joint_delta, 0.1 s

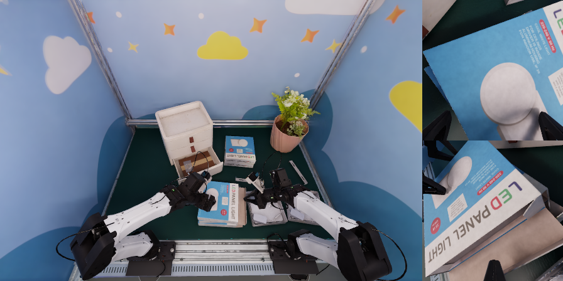R joints 17 66 33 -29 -47 -14, 190 -116 111, 9 79 -60, 71 -47 -52, 0. L joints -46 68 41 -28 7 -19, 196 73 111, 31 -48 -82, -54 -80 26, 92. Camera -127 59 897, 65 -1 -76, 0 -100 1

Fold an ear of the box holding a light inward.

R505497495496515497500 L502515484473489509501
